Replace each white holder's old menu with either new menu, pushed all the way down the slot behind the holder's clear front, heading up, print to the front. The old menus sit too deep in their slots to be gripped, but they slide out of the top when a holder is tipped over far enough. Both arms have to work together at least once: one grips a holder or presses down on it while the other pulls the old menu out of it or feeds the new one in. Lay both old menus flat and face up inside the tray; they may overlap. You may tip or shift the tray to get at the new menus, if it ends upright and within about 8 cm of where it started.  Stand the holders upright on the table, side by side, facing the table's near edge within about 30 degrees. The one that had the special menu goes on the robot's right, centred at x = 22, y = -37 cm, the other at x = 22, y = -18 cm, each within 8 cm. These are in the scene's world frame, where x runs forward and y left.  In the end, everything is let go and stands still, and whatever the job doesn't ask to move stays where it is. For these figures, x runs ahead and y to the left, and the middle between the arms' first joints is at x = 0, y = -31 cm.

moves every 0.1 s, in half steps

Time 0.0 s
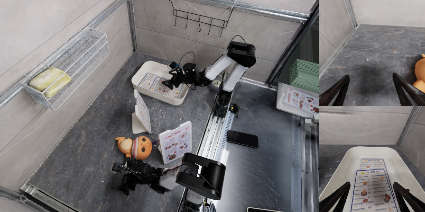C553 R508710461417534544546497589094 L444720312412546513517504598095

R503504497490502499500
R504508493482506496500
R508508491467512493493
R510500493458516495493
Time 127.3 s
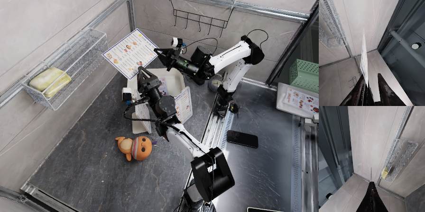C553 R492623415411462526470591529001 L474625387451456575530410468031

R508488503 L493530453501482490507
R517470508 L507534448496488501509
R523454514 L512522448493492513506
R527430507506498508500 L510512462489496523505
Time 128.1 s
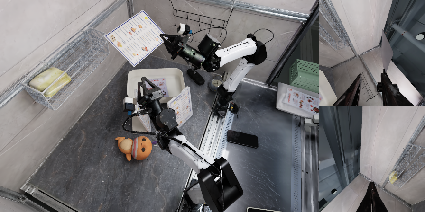C553 R498605415416451522461585536001 L476631378457458580544413478043

R515444448533486513500 L503524489477502528500
R520448435534482514500 L501532487475502528505
R522450426538480515500 L500544489470502530505
R522456435531482514500 L497544492473500524500
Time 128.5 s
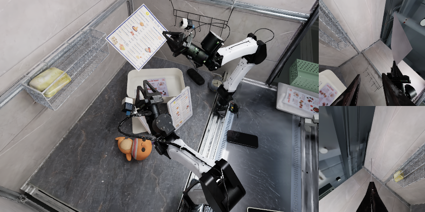C553 R501598406417444507453575546001 L477634376466461585556419485047

R528456429533480518500 L494552492470500524500
R531460423535478518500 L494558489468500527500
R528468435528480517500 L491552489472498520500
R535466431530478518500 L491560486470500521506
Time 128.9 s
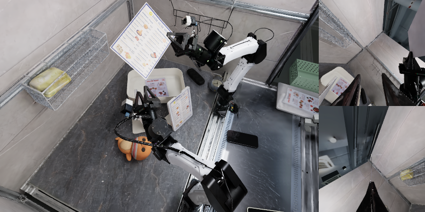C553 R504594397421439490444564552001 L477640374472468591566425494049

R539468426534476520500 L490568484466502523506
R536472438527480518500 L487562485470500519500
R542474435530478518500 L487574482468500519500
R546478428531476520500 L490582479465504521500
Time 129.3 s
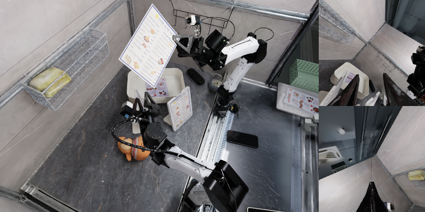C553 R509591387428436473434551555001 L476647372478478595574432502053

R539480440526480517500 L490572479469500517500
R544484439527478515500 L489578477469502517508
R545488438528478517500 L491586475468504519508
R541492442526480514500 L489582475470502516500
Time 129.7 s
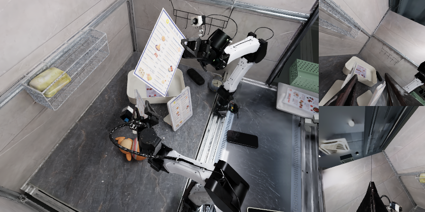C553 R515589378437436457424538553001 L475657368482490598580440508060

R544492442527478515500 L490590473469504517500
R546496442527478515500 L493594473469506517500
R546496445527478515500 L491596472469506517500
R552498445527478515500 L491604475469508517500
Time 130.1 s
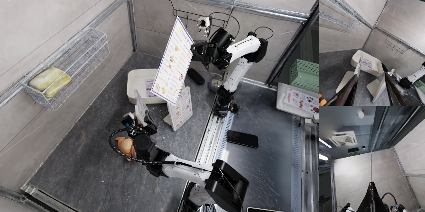C553 R522588370447438442417525549001 L474667363487501599586450512060

R554498446528476517500 L493612479468510519500
R552500450524478515500 L491612480469508517500
R558502447528474517500 L493616487470510521500
R566506445531472517500 L497616494469512528500
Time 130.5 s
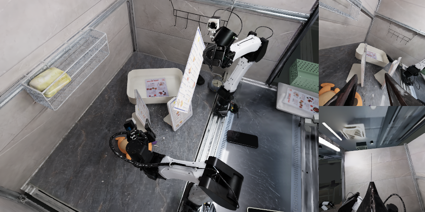C553 R530588362461443428409510541001 L474680361493512599592462512060

R552504459524478513500 L497596497475508523500
R559506460526474514500 L496572510482504516500
R563508462528474514500 L497550523487502510500
R551506466524478510500 L494540523492498506500
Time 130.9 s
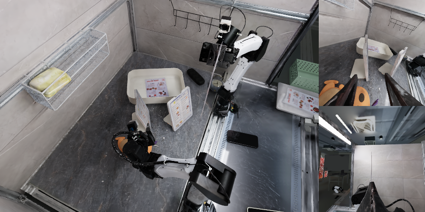C553 R538588357473449418405499531001 L474688362496519598595470510060

R554504474523478508500 L492528514493496504500
R548504480523480506500 L484514504496492504500
R547506481523480506500 L484514501496492501500
R542506483520482503500 L486514500496492501500
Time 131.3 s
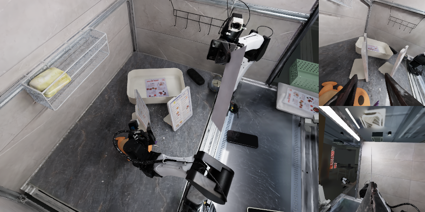C553 R547586354487458410403489520001 L475690364497520598595471509060

R534508489517486500500 L486514500496492501500
R525508491514488497500 L489514500494494500500
R518504496513492496500 L493512501
R517502497511492497500 L497508500
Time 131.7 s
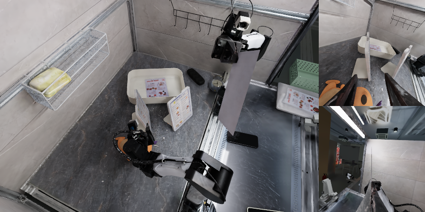C553 R552586354493464407402486513001 L473691364494521598595472512060

R517500497510494496500 L500504500
R517502497510494496500
R511502497508496494500
R506504497506496494500
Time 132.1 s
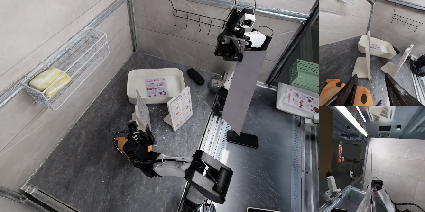C553 R554586354495468405402485510001 L473692364494522597595472513060

R501504496503498494500
R497506494
R496504496 L500496503
R496502496 L500496503
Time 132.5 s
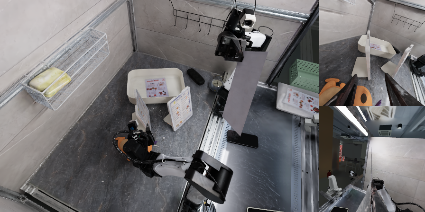C553 R555586354496469405402485509001 L473692364494523597595471512060

R496502496 L499494501
R496502496 L499494501
R494502497 L497496500
R494502497
R494502497
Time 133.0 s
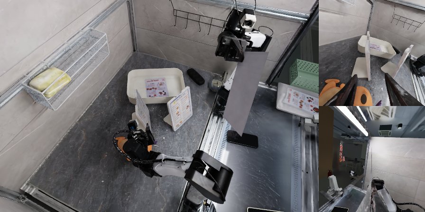C553 R555586354496469405401486509001 L473692364494522597595471512060

R494502497
R493502499
R493502499
R493502499
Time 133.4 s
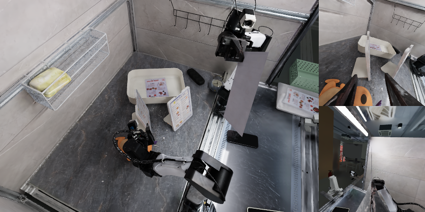C553 R555586354496469405401487508001 L473692364494522597595471512060

R496502499
R496502499
hold
hold
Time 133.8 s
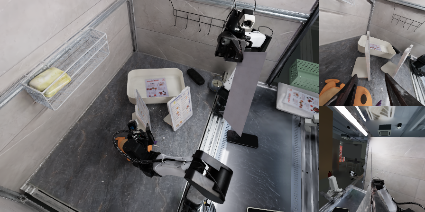C553 R555586354495469405401487509001 L473692364494522597595471512060

hold
L497500514501498501500
L492502528
L482504547501494501500
L472504560500490500500
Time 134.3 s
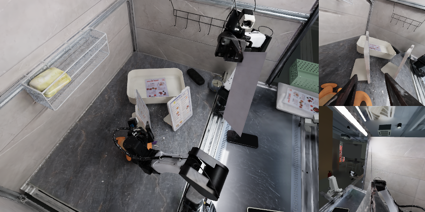C553 R555586354495469405401487509001 L473693368496522597595472510060

L473498544501488501500
L475498540501488501492
L479500535501488501492
L480502534500490500495
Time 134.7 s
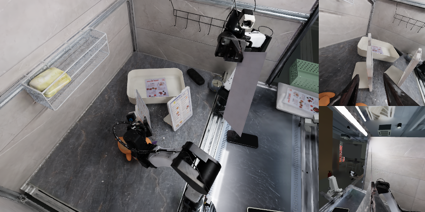C553 R555586354495469405401487509000 L471693375494522597595472512053

L483504531500492500488
L486502526500492500488
L487502524500492500494
L490504521500492500500
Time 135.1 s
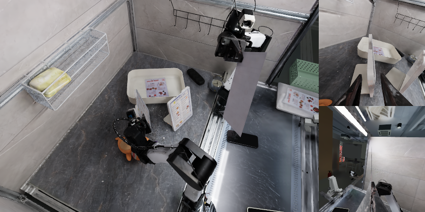C553 R555586354495469405401487509001 L470694380493522597595472513042

L490504516500492500500
L489504514500494500493
L490502516500494500493
L490502518500494500500
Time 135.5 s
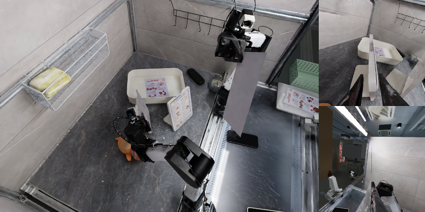C553 R555586354495469405401487509001 L469695383493522597595473513035

L494502514500494500500
L494502509500494497500
L493502504500494497500
L492502503499494499465
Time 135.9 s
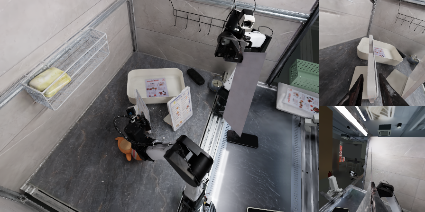C553 R554586354495469405401487509001 L469695384493522597595472513025

L493502501500494500465
L493504501500494500487
L493504499499494499488
L494504500499496499488
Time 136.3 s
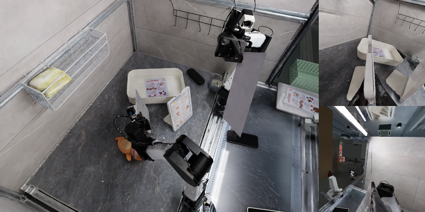C553 R554586354495469405401487509001 L469695384492521597595473513014

L496504499499496499488
L496504499
L497504497
L497504497
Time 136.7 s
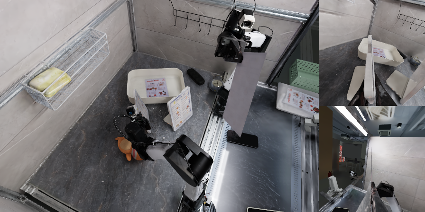C553 R554586354495469405401487509001 L469695384491521597595473515014

L500504497
L500504497
L501504499
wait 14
L501486499
L501468499
L499436499500500497490
L496406501503500497490
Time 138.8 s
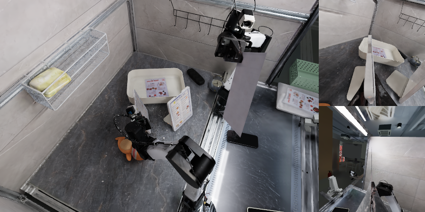C553 R554586354495469405401487509001 L468694384489525596594471518014

L490364510513498493490
L490328518524498490490
L493338518527502498490
L497352517530506510490
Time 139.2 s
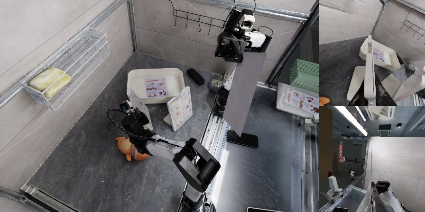C553 R554586354495469405401487509001 L465686384487528595588460524014

L504334518533506510490
L509352517531506511490
L507356516531508517490
L511320520538506515490
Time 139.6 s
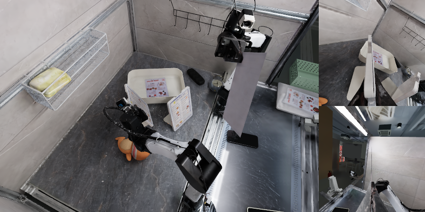C553 R554586354495469405401487509001 L464682385485528595585454527014

L513332518535508515490
L514338517534510520490
L517358511533512524490
L524330518535510515490
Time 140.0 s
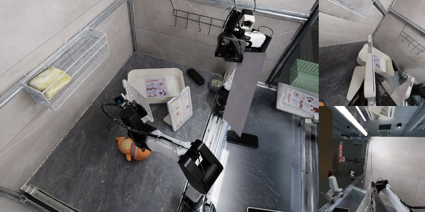C553 R554586354495469405401487509001 L463675386484526595582450527014

L524338518533510515490
L523340517534510520490
L521358507533512524490
L524332513535508515490
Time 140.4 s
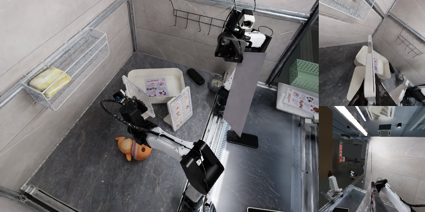C553 R554586354495469405401487509001 L464670388484525596580446527014

L524336513535510515490
L524336513535510518490
L524356507534510522490
L537332517535510513490
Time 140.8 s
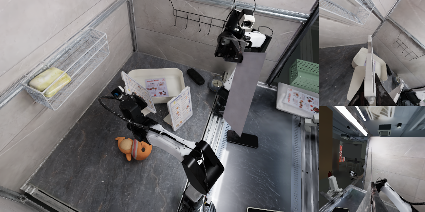C553 R554586354495469405401487509001 L464665390484523596577442527014

L537336517534510514490
L535338515535512518490
L527358504534512522490
L535336513535510510490
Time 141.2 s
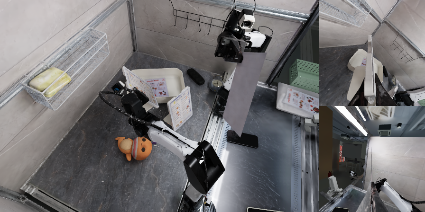C553 R554586354495469405401487509001 L466659393485522596575439525014

L535338513535510513490
L534340511535510515490
L550332529537512505490
L543352522534510506490
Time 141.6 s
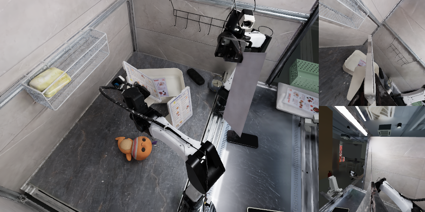C553 R554586354495469405401487509001 L468651396486519597571434524014

L538358518533510510490
L547348532534512500490
L555356546531512491490
L547362541533510496490
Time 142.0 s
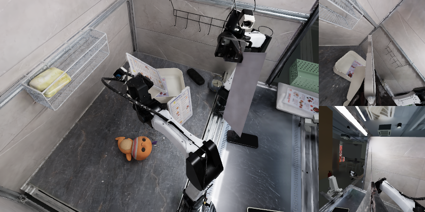C553 R554586354495469405401487509001 L473644402488518598566428521014

L561370546531514491490
L558382546528512486490
L561392561525512483490
L567398566524512482490
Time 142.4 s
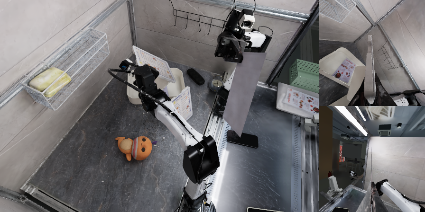C553 R554586354495469405401487509001 L480641412492519598557420520014

L571406568523512480490
L553406546524510487490
L548414542524508487490
L548420545523508486490
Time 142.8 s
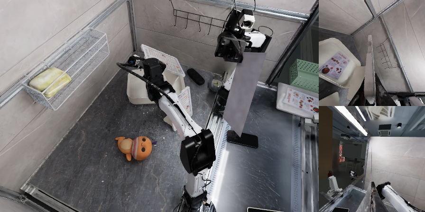C553 R554586354495469405401487509001 L489644421497525597547415523014

L555424558523510483490
L548416545527510490490
L553426544525512489490
L551430545523510486490
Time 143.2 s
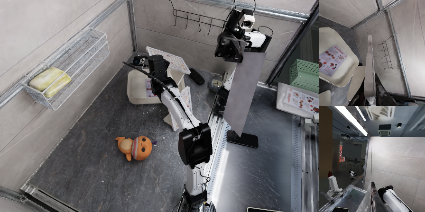C553 R554586354495469405401487509001 L494650429500530595538412528014

L554432556523510483490
L545424545525510489490
L547434544524512487490
L545440542523510486490
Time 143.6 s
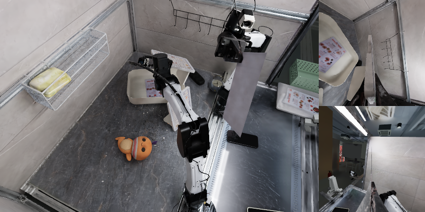C553 R554586354495469405401487509001 L500657436503536593530411533014

L547446552523510483490
L541434544525510486490
L541442544524510484490
L538448544521510482490
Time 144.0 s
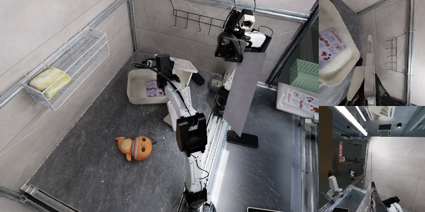C553 R554586354495469405401487509001 L504666441506541591523411539014

L540454551520510480490
L534440542524510484490
L534450539521510482490
L531458539520508480490
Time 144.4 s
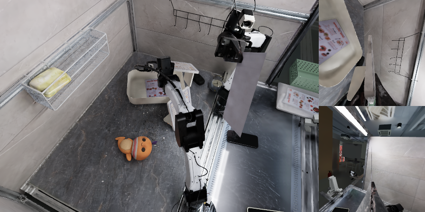C553 R554586354495469405401487509001 L506676445509547588514412545014

L530466547518508476490
L528452542521510482490
L526460539520510477490
L523464537518510476490
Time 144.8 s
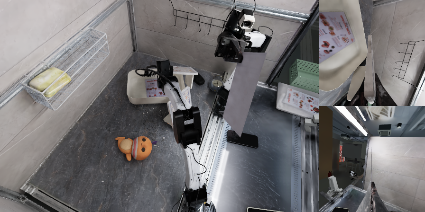C553 R554586354495469405401487509000 L507687449511553584505415552014

L521470541518510470490
L520454537521510476490
L514462534520510474490
L510458530520510474490
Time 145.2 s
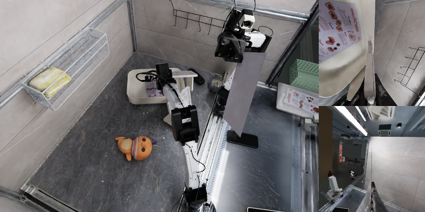C553 R554586354495469405401487509001 L507698450514557581496419558014

L506454531521510473490
L500452531523508474490
L500452528521508479490
L500456525521508482490
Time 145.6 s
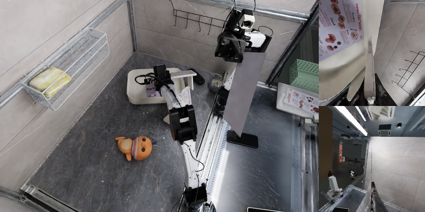C553 R554586354495469405401487509001 L506701451518557580487420559014

L499460524520508483490
L499462521518508484490
L497464520518508487490
L497466520517508489490
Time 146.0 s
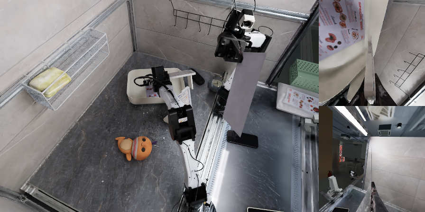C553 R554586354495469405401487509001 L505702452520556580482421559014

L497468520516506490490
L494472520514506489490
L496472518514506491490
L497472517514506491490
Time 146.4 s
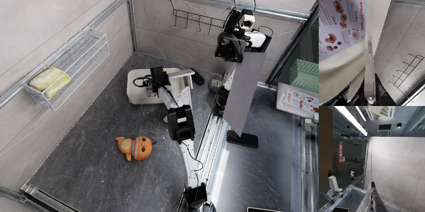C553 R554586354495469405401487509001 L505703452522555581480422559014

L499470516514506494490
L501468516514506494490
L501468516514508494490
L501468516516508496490
L501468516516508496490
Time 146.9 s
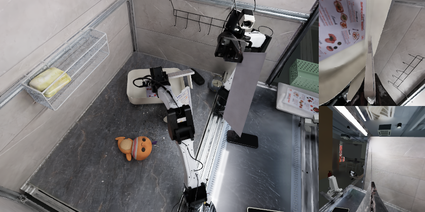C553 R554586354495469405401487509001 L504703452522555581479422559014

L503466514514506497490
L504466513513506499490
L506464511513506499490
L506464508510504499490
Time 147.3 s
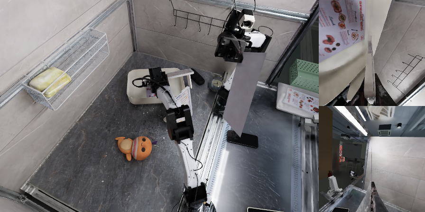C553 R554586354495469405401487509001 L504704453524553581479421558014

L507466507510504499490
L504468504508502500490
L503478503507502499490
L501484501
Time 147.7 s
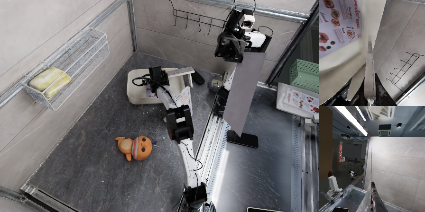C553 R554586354495469405401487509001 L505701454525551582479420556014

L500486500
L499488499
L499490499
L499490499
L499492499
L499492499
L499492499
L499492499
L499492499
L499492499
L499492499
L493492499501500493490
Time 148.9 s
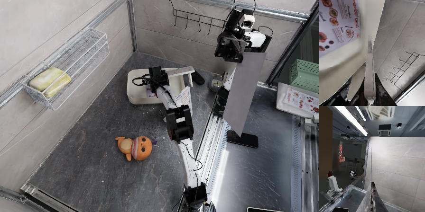C553 R554586354495469405401487509001 L505701454526550583479419555014

L486492500501500484490
L475492503503502472490
L469494506505504463490
L479504507504504467490
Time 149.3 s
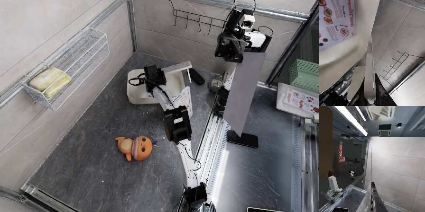C553 R554586354495469405401487509001 L500694454530543585469419551014

L487536507498506467490
L497564506490508468490
L501574507490510468490
L499570507490508470490
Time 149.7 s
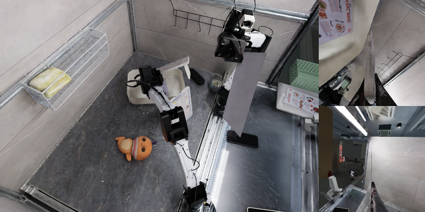C553 R554586354495469405401487509001 L497693454535537586461423550014

L493560504493506470490
L487550504494506472490
L490546504494506475490
L496548504494504480490
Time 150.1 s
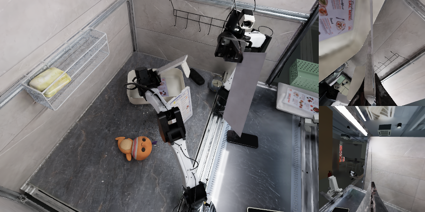C553 R554586354495469405401487509001 L495694454540533585453427550014

L504552504493504487490
L509556506491504492490
L510562504489504492490
L508564503489504492490
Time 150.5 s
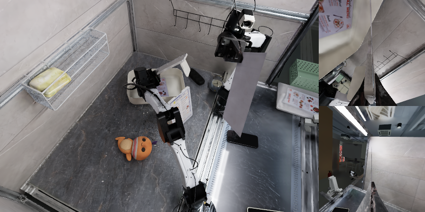C553 R554586354495469405401487509001 L495693454542530586451428549014

L507560504489502494490
L506544503492502497490
L506520500494500497490
L503518497493500496490
